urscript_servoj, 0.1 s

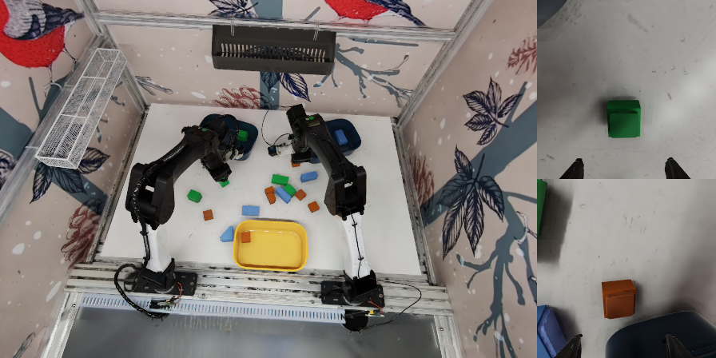R joints 23 138 129 -69 2 -81, 483 -113 76, 20 4 -98, 95 22 21, 55. L joints -18 114 92 -62 5 33, 379 168 76, 6 -10 -99, -77 -63 1, 53. Camera -121 -16 978, 48 1 -88, 6 -100 2
servoj([0.4037, 2.4004, 2.2591, -1.2076, 0.0347, -1.4137]) # right
rq_move(99) # right
servoj([-0.3146, 1.9908, 1.5994, -1.0747, 0.0842, 0.5686]) # left
rq_move(106) # left

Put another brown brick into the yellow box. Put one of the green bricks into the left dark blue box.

servoj([0.4026, 2.4015, 2.2505, -1.2012, 0.0349, -1.4112]) # right
rq_move(98) # right
servoj([-0.3155, 1.9920, 1.5953, -1.0662, 0.0814, 0.5683]) # left
rq_move(105) # left
